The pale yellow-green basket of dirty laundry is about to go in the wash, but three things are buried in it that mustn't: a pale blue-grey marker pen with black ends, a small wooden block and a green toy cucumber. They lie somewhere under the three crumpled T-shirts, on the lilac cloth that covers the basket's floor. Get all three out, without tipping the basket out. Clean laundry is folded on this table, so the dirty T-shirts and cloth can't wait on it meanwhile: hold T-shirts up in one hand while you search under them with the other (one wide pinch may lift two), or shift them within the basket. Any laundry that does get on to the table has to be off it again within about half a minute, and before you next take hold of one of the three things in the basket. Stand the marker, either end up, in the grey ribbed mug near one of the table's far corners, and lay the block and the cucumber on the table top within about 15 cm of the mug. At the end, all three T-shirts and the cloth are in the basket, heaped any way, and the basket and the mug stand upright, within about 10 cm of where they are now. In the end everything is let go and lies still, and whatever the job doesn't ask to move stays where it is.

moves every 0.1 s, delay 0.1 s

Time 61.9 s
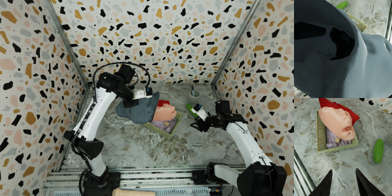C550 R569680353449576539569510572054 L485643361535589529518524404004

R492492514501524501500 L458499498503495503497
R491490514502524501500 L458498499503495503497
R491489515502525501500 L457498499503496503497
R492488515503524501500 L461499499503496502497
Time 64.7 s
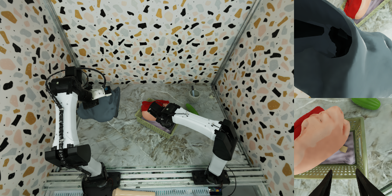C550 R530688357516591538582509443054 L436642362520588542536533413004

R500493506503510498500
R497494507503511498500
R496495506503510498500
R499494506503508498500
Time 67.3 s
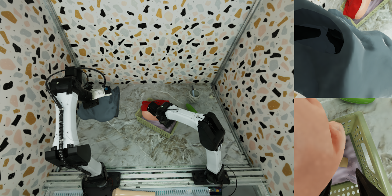C550 R535703368528589535568508427053 L436642362520588542537533413004

R500547501494498502500
R499536499495498503500
R497532497495499504500
R497531497495500504500
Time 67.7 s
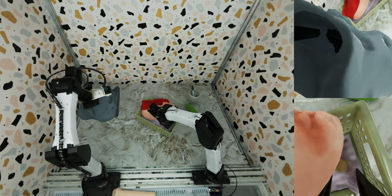C550 R536708368529589535569506428053 L436642362520588542537533413004

R496529496495500504500
R496529496494500504500
R496529496494500504500
R496529496494500504500
R496529496494500504460
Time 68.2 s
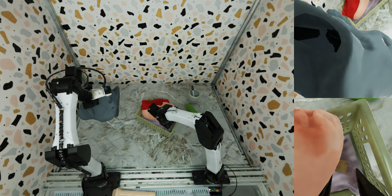C550 R536708369529589535569506428053 L436642362520588542537533413004

R496529496494500504460
R493528498496500506465
R492526496495499505485
R492522495495499505487
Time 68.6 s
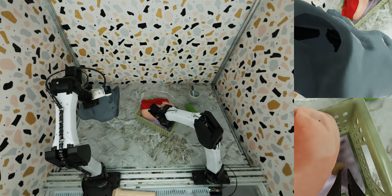C550 R537710369530589535568506427013 L436642362520588542537533413004

R492520495495499505487
R492520494495499505487
R491506493495499505490
R489492491495499505490
R489474489495499505490
R490456488495500504490
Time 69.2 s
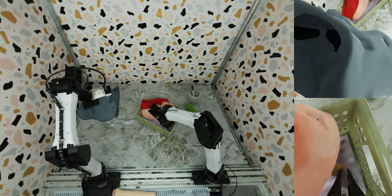C550 R537709369530590533568505427013 L436642362520588542537533413004

R491443487497499504490
R492434487498499504490
R494435486499499504490
R500436484499499503490
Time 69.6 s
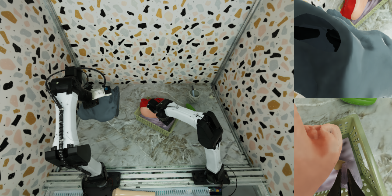C550 R534696369528591531567505426013 L436642362520588542537533413004

R504452485
R505464486
R505473487
R503475489
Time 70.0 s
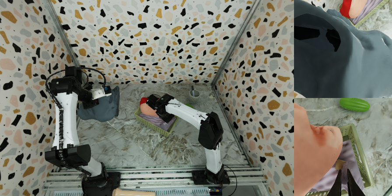C550 R534691367528591529567503426013 L436642362520588542537533413004

R502475491502499503490
R501475492502499503490
R501477493502499503490
R500483496502499503490
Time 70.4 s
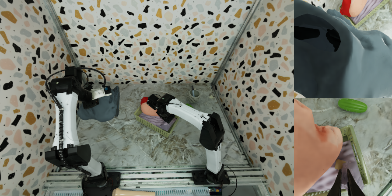C550 R534686365527592530568504426013 L436642362520588542537533413004

R500492498
hold
R499503501
R499503501
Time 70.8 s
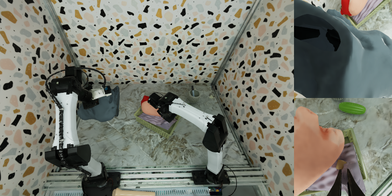C550 R535683365525592531568506427013 L436642362520588542537533413004

R499503501
R499503501
R499503501
R499503501
R499503501
R499503501
R499503501
R499512502499498499490
R499521503499496499490
R499530504499495499490
R499533505500494499490
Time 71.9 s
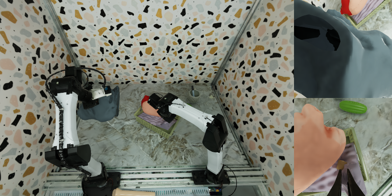C550 R534687365525592531569506428012 L436642362520588542537533413004

R499531505500494500490
R499533504499493499490
R499535503498493498490
R499537502497494497490
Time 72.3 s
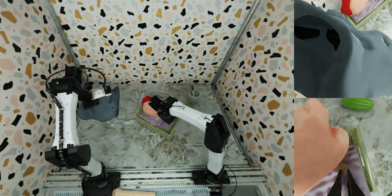C550 R535692367522591535570510429012 L436642362520588542537533413004

R498532500496494496490
R498533499496494496490
R499534498495495496490
R499536498495495496490
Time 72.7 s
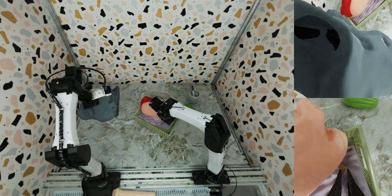C550 R534695368521591536571511430012 L436642362520588542537533413004

R500534497495495495490
R501534497494495495490
R501536497494495495490
R502537497494495495490
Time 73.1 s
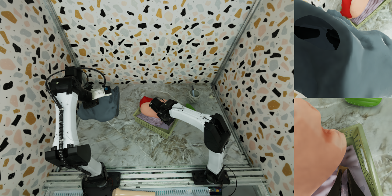C550 R534696368520591537571513430012 L436642362520588542537533413004

R502539497494495494490
R502537496494496494490
R503535496493495494490
R504533495493496493490
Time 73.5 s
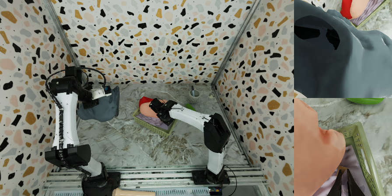C550 R533698369519591537571514431012 L436642362520588542537533413004

R504531494493496493490
R505529494493496493540
R505526494494496494540
R504517495496497496534
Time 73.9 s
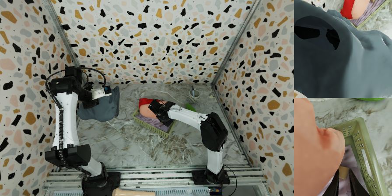C550 R534706368522592533574507433050 L436642362520588542537533413004

R502502498499499499508
R503500498499501500505
R504500498
R504500498
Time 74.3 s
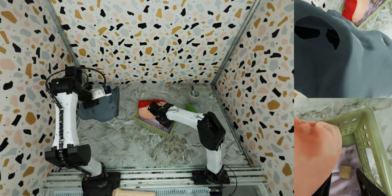C550 R533706368522591534575506434057 L436642362520588542537533413004

R503500498
R503500497
R502500497
R502500497
R502500497
R502500497
R502500497
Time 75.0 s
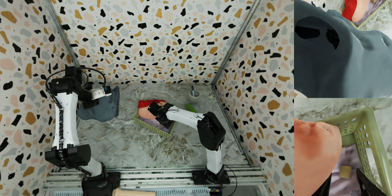C550 R533706368522591534575507434057 L436642362520588542537533413004

R501500498
R501500498
hold
hold
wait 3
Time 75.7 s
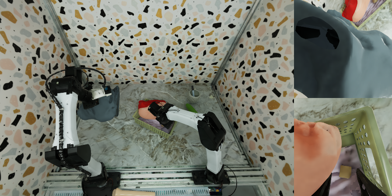C550 R533706367522592534574506433057 L436642362520588542537533413004

hold
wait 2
R498504497495501500500
R496509494490503501500
R494513493487504502500
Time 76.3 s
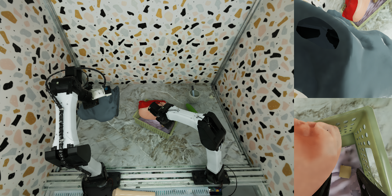C550 R534706366523593530574504433057 L436642362520588542537533413004

R492517495487504502500
R492516496491504502500
R492519497493503502500
R492522498495503503500
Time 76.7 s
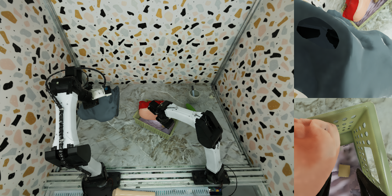C550 R534707365524594523572498431057 L436642362520588542537533413004

R492524498495502503500
R492526498495502503500
R492529498495502502500
R492531498496502502500
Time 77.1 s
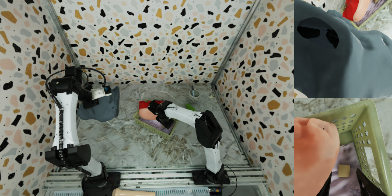C550 R534707365524594522572498430057 L436642362520588542537533413004

R492531498496502502500
R492530499496502502500
R492530499496502502500
R492530499496502502500
R492530499496502502500
R492530499496502502500
R492530499496502502500
R492529499496502503500
R492530499496502502500
R492530499496502502500
R492529499496502502500
R492530499496502502500
R492529499496502503500
R500500500500500500500
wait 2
R499502500
R499502500
R498491500
R497480500
R494469498501500501500
R491460500504500501500
R486458498509500503500
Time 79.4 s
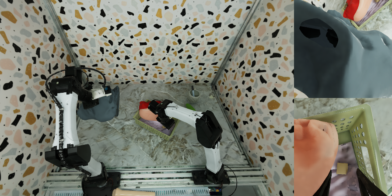C550 R535703362526595516571492430057 L436642362520588542537533413004

R481457495513499505500
R478458492516498506500
R478457493517499507500
R485466501516500506500
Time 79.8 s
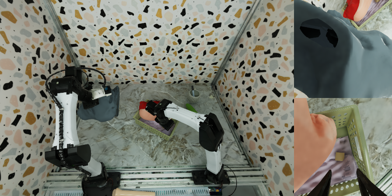C550 R530695355523595520572496431057 L436642362520588542537533413004

R491476509514501504500
R495482515512501503500
R495484517512501502500
R495485517512500502500
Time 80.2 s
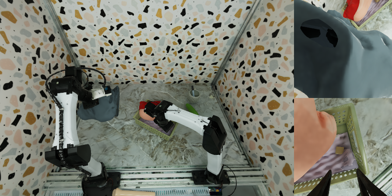C550 R529693353522595521572499431057 L436642362520588542537533413004

R495485518512500503500
R494485516511500503500
R494487513509500503500
R495490509506500503500
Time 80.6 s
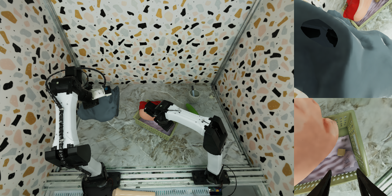C550 R530690356523593528572503430057 L436642362520588542537533413004

R495494506503499502500
R496497503
R497498501
hold
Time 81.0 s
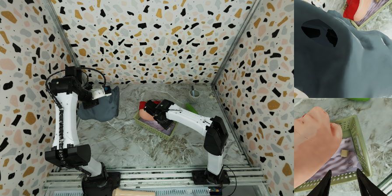C550 R528689357521593531571507430057 L436642362520588542537533413004

hold
R500502499
R500502499
R500502499
R500502499
R500502499
R500502499
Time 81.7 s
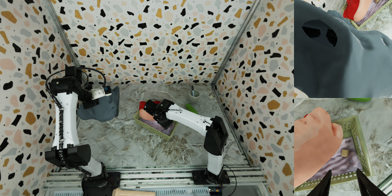C550 R528689357521593531572507431057 L436642362520588542537533413004

R500502499
hold
R501497500494496503492
R502492501489492505492
R502489501485489508495
R505489501483487508500
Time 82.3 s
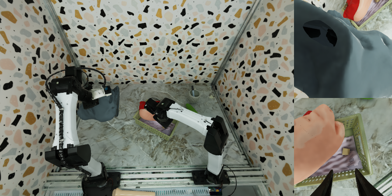C550 R527686359514595527575507435050 L436642362520588542537533413004

R504492497481485508500
R502495494480483508500
R500498493480483509500
R500504492479483508500
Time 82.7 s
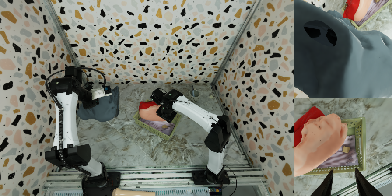C550 R529680360503599514583506444050 L436642362520588542537533413004

R499509491483470503500
R498510491488457500500
R498509492493440498500
R498507494496429498500
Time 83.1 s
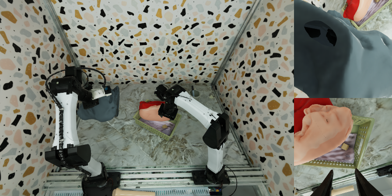C550 R530681359499600503597502474050 L436642362520588542537533413004

R498507497498422498500
R498507498498418498500
R498507499499417498500
R498507499499416498500
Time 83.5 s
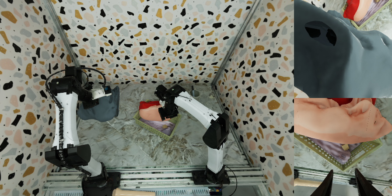C550 R530681358499600502588500548050 L436642362520588542537533413004

R498508499499415498500
R498508499499415498500
R498508499499419498500
R498508499499423498500
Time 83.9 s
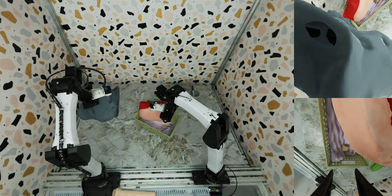C550 R530681358499600503526497597050 L436642362520588542537533413004

R498508499499431498500
R498508499499439499500
R499511500495452501500
R500514501492462503500
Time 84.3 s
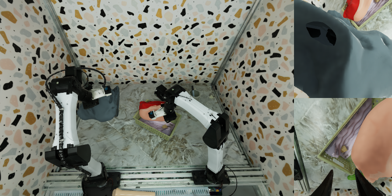C550 R530681358499600503465496594050 L436642362520588542537533413004

R500518501488468504500
R502521502486472505500
R503522500485475505500
R502521497486478505500
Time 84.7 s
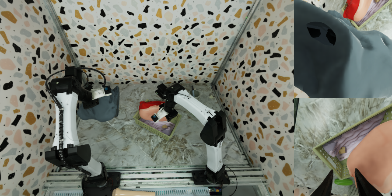C550 R531685362495600495440501580050 L436642362520588542537533413004

R502518495487482504500
R501516494488485504500
R501514494488487503500
R502515494488488503500
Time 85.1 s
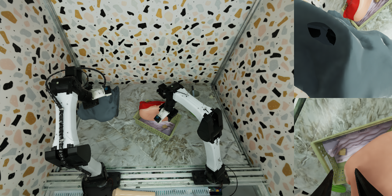C550 R531688363494599488427504569050 L436642362520588542537533413004

R503515494488489502500
R504514493489491502500
R503511492490494501500
R502508491491497501500
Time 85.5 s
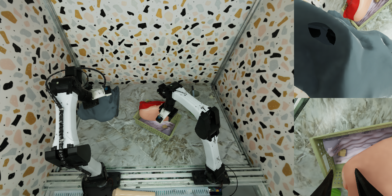C550 R532690364494598484421505561050 L436642362520588542537533413004

R501507491492499500500
R502507491492500500500
R502508491492501500500
R502507493493501500500
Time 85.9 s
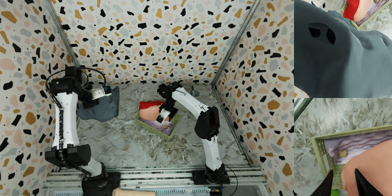C550 R532691363494598480420507559050 L436642362520588542537533413004

R501505495495501500500
R501502496
R500501497
hold
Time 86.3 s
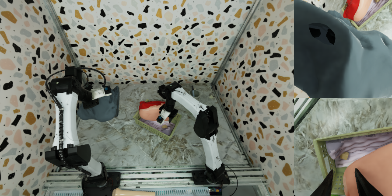C550 R532692362493597476420509560050 L436642362520588542537533413004

hold
hold
R501509500500501499500
R501517500500502499500
R502524501500503499500
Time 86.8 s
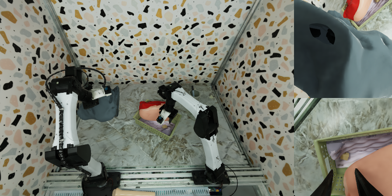C550 R533694361495596474420511559050 L436642362520588542537533413004

R500525505502504500500
R501521510504505502500
R502517513504506503500
R501509513504505503500
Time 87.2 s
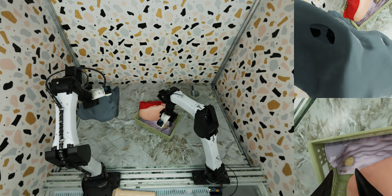C550 R535702360495596472422514561050 L436642362520588542537533413004

R501506512504505503500
R500507509504504503500
R501509508503504503500
R500506508503504503500
